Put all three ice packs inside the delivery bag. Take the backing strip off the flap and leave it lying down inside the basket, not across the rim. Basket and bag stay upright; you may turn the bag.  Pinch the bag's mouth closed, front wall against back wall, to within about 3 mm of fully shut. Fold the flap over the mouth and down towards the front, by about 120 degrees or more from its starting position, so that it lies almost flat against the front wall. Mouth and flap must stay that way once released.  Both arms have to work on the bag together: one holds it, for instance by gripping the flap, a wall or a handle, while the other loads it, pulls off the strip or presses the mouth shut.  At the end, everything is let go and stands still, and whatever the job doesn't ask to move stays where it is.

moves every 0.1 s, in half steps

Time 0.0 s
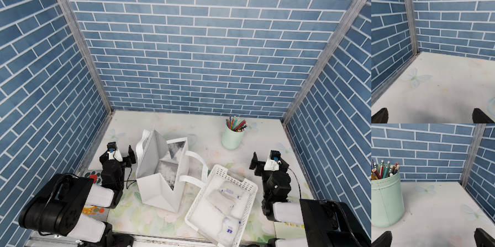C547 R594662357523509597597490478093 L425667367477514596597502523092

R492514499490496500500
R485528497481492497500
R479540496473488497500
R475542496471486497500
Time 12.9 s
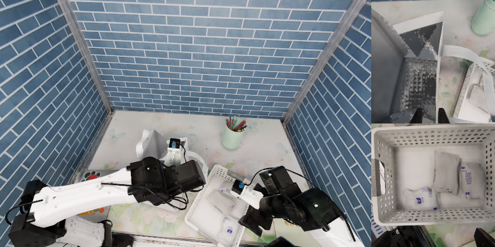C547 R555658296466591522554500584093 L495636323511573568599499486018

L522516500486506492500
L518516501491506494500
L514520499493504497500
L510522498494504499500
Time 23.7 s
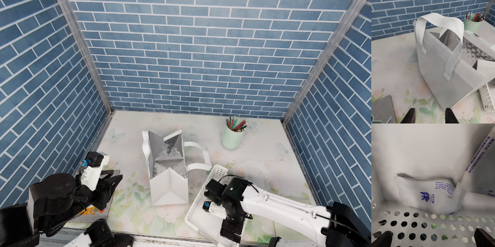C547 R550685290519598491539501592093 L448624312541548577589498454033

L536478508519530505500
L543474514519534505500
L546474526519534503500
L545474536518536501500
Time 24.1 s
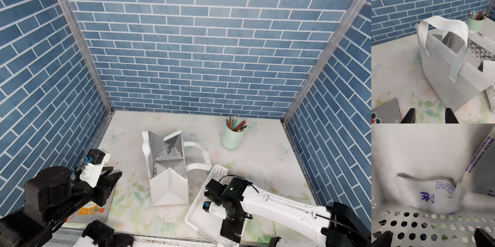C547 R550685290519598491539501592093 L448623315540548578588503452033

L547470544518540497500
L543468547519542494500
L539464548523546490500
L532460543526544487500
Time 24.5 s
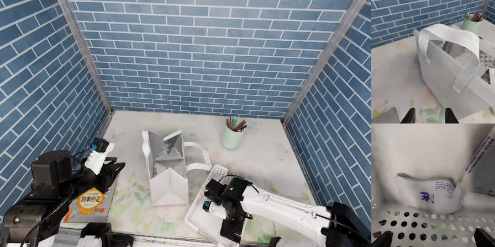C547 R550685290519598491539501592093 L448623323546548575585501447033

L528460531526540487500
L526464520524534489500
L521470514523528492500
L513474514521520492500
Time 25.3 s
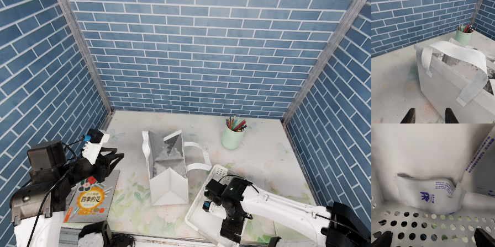C547 R550685290519598491539501592093 L447620329556540572580497440033

L506488511513512495500
L509486506514512497500
L513488504514512499500
L511488504514512499500
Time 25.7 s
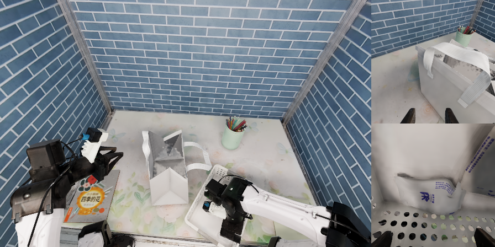C547 R550685290519598491539501592093 L446619330557539572580497440033

L511490504514512499500
L511490504512512500500
L509492502510510500500
L506492501508506499500
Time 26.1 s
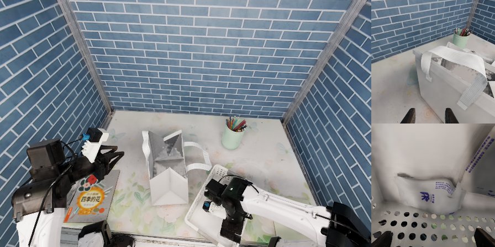C547 R550685290519598491539501592093 L448618330560536572577499436033

L504498501
hold
hold
hold
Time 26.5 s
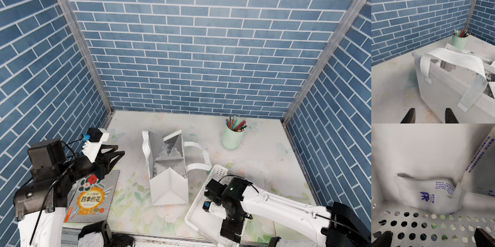C547 R550685290519598491539501592093 L448618331561535571576500435033

hold
hold
hold
hold
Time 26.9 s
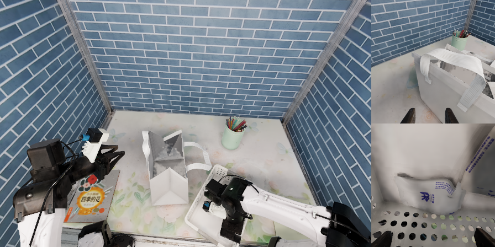C547 R550685290519598491539501592093 L448618330561534572576500435033

hold
R498516500
R496534501
R496546501
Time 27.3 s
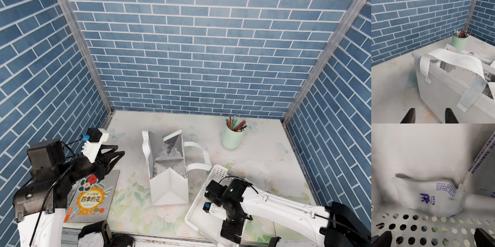C547 R551687290519598491539501592093 L448618330561534572576500435033

R492550503
R489536506
R489532508
R489530506
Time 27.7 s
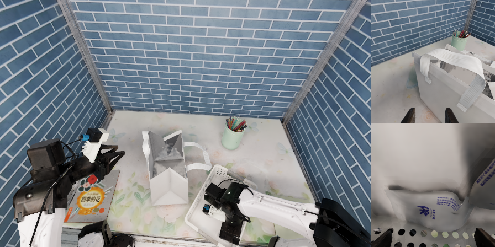C547 R551692290519598491539501592093 L448618330561534572576500435033

R492528503
R494528503
R494526503
R496526503
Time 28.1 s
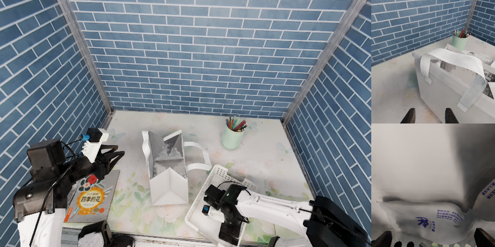C547 R551696290519598492539500592093 L448618330561534572576500436033

R496526501
R498524500
R500522500
R500516498
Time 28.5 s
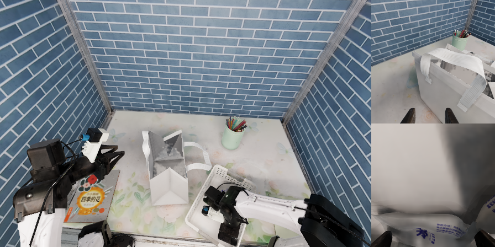C547 R550698290518598492539500592093 L448618330560535572577500436033

R500512498
R500508498
R502508498
R500508498
R500508498
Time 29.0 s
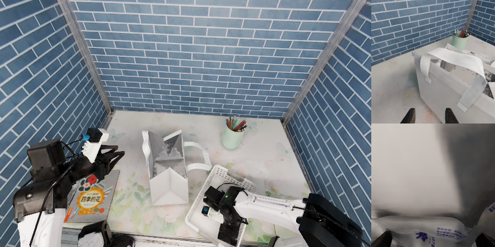C547 R550699290518598492539500592093 L448618330560535572577500436033

R500506498
hold
hold
R500502500500500498495
R500502500498500498495
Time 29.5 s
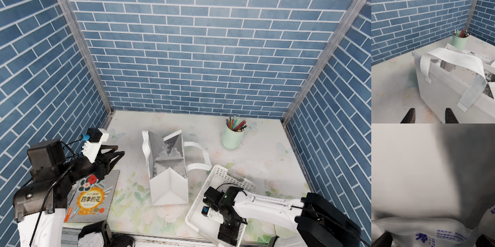C547 R551699290519598492539500592090 L448618330560535572577500436033

R500502500498500498492
R500502500498500500492
R500502500500500500492
R500502500500500500492
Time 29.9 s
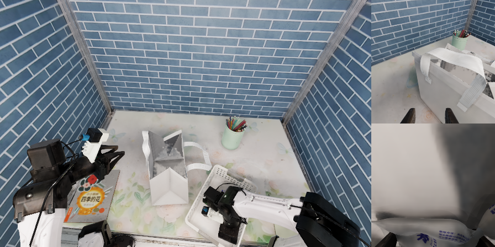C547 R551699290520598492539500592080 L448618330560535572577500436033

R500502500500500500492
R500502500500500500492
R498502500500500500492
R498502500500500502492
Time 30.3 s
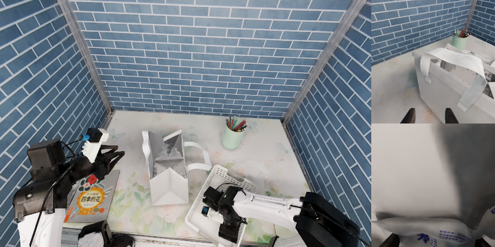C547 R551699290520598492539500592074 L448618330560535572577500436033

R498502500500500502495
R498502500500500502495
R498502500500500502506
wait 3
R498494500
R500486500
R500472500498500500500
R500458502
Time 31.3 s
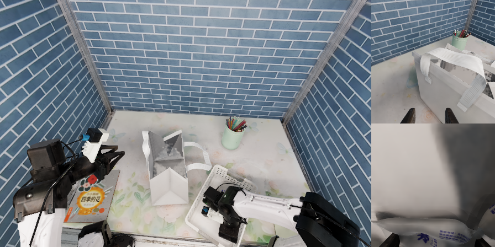C547 R551699290520598492539500592074 L448618330560535572577500436033

R499430504
R499406506498500500500
R484384513505508513500
R477374517509514525500
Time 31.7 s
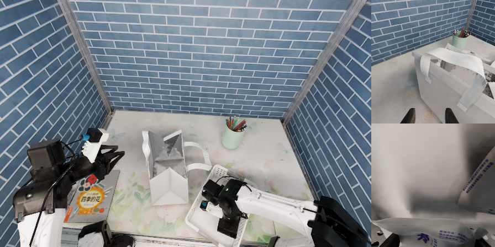C547 R548690293518598493540500592074 L448618330560535572577500436033

R473372517510520535500
R472374515513524538500
R474380515514526540500
R474382513515526540500
